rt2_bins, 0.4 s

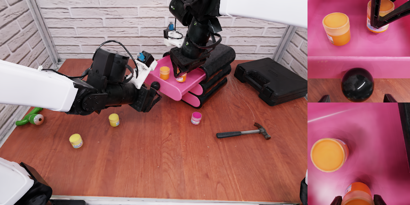R 368 -42 175, 26 18 -95, 56 -83 0, 33. L 308 56 138, 64 -57 -52, -67 -74 0, 57. Camera -128 33 502, 73 2 -68, 2 -100 -1

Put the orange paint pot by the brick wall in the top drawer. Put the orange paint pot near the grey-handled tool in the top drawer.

0 128 128 119 127 128 128 190 128 128 128 128 128 128 87
